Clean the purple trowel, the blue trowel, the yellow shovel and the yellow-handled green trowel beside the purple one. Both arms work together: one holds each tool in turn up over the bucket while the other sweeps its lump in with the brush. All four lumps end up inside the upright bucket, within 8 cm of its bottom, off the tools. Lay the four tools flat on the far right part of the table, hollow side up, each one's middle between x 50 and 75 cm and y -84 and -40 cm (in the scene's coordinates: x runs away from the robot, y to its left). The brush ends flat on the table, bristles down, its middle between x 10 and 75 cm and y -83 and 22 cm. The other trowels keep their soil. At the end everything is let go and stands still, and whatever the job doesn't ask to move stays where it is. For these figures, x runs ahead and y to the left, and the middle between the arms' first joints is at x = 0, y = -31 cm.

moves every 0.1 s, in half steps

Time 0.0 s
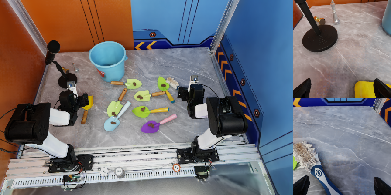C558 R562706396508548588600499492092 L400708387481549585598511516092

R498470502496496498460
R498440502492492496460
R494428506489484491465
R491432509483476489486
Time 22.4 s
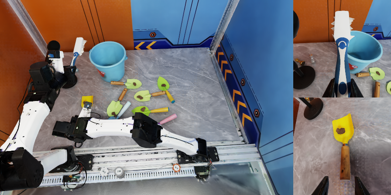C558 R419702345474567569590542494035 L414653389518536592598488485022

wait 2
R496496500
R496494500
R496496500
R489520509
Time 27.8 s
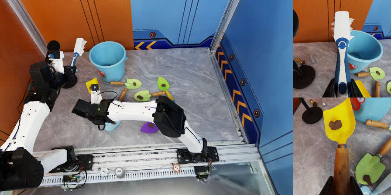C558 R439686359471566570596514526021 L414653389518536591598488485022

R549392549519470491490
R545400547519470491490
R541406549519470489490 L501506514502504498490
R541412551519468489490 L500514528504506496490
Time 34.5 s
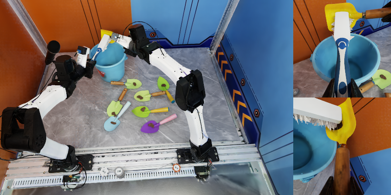C558 R473655433454546576539434564021 L432663409536531588591508460022

R492498498 L493494524510494505490
R490500495498494502490 L491500521508494504490
R486498493498492502490 L491506515508494504490
R486498493498492502490 L489514511506494502490
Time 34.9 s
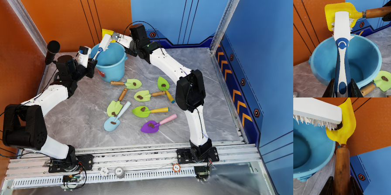C558 R474655434455546576540434563021 L433664410537529588591510459022

R485498491498492502490 L488522505506492502490
R485498491498492502490 L486528499504492502490
R486496493500494502490 L483532491502494502490
R486492497502494502490 L481534487500494502490
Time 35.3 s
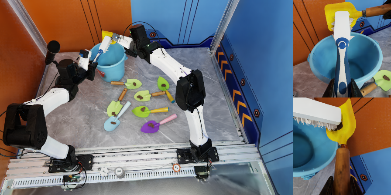C558 R474656433453548574538435566021 L433668409536527589591511460022

R488490499 L473534476500494504490
R492488504506498502490 L470530466498494504490
R496488506506502502490 L461518458496494500490
R505490512506506502490 L457506455494494496490
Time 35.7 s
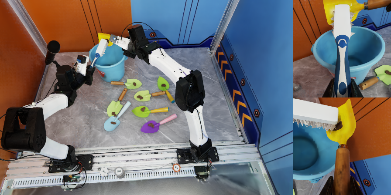C558 R470655430448548571535436568021 L428672405533527590592511463022

R515490519506510500490 L446484469491490481490
R523500521504512498490 L441464480488488469490
R525510520500512496490 L438444490486484459490
R523518513498510494490 L440428496487484453490
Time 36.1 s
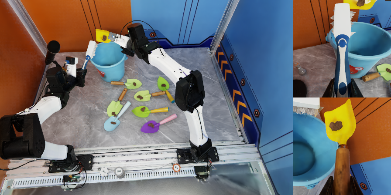C558 R469652431447543573537434566021 L417671401528531591596496471022

R521522509496510494490 L464428502494490464490
R518522507496508494490 L486440501499496476490
R514522505494504496490 L502462496503502488490
R508522502494502496490 L504470496502504492490
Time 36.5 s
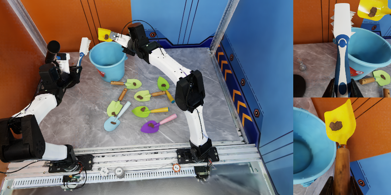C558 R471652432450543575538433564021 L414667402528532591596483476022

R504522498494500498490 L504464498506504496490
R500520496494500498490 L502462500508502498490
R498520496494500498490 L500460502510500501490
R498512496 L498468502510500501490
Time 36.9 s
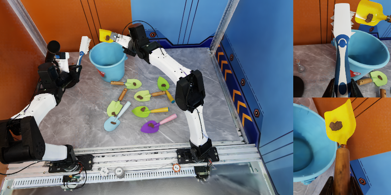C558 R471653432451545574538434565021 L414664401530530591595482475022

R498510498 L498482502
R496506498 L498494502
R496506498
R496504500
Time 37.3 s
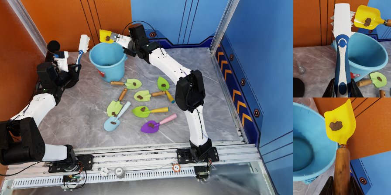C558 R472654432451546574538434565021 L414663401530529591595482475022

R496504500
R498504500
hold
hold
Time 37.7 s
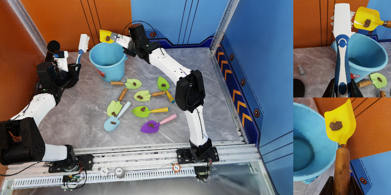C558 R472654432451546574538435565021 L414662401530528591595483474022

hold
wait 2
L500504500
L500504500
L523492511497506514490
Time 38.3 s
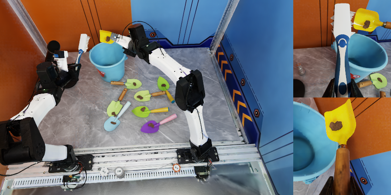C558 R472654432451546574538435566021 L414662402530528591595483474022

L547482521496514528490
L562476530495518542490
L572488528493520548490
L555518523487514543490
